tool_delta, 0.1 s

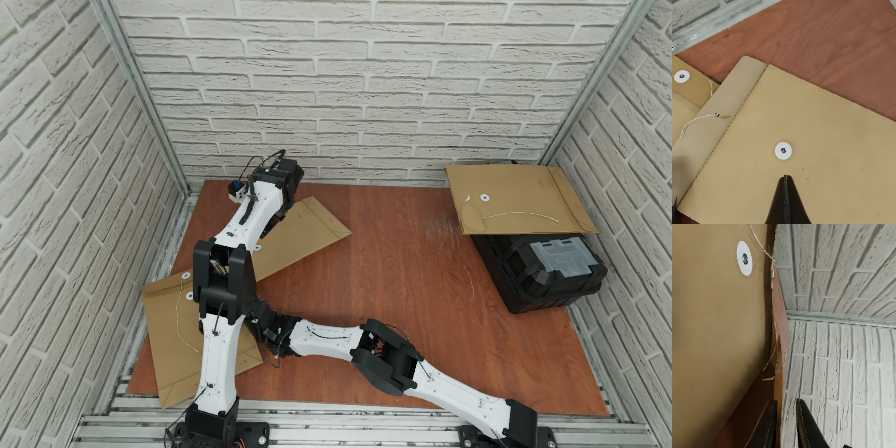R -273 837 468, -63 18 75, -15 -98 11, 16. L -205 752 601, -48 84 26, 51 3 86, 0. Camera 889, 1 78 63, 100 -1 0

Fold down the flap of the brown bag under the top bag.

R502498486500500500500 L491501512500499499519
